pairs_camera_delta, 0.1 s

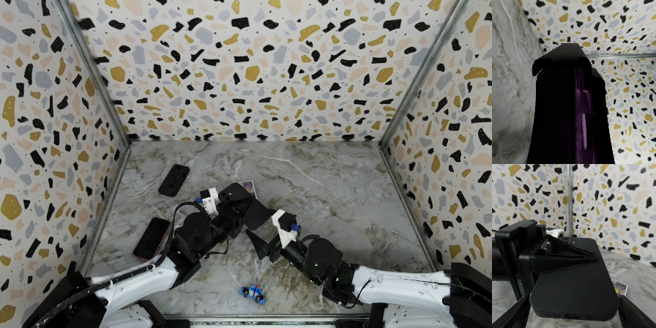R 42 157 728, -71 -54 46, 71 -53 47, 84. L 7 109 759, 71 -52 48, 3 -66 -75, 9. Camera 889, 1 -65 -76

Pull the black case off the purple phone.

R: position x=+1 y=+1 z=-3 rotation rx=+0.0 ry=+0.1 rz=-0.2 grip=-1 | L: grip=-9
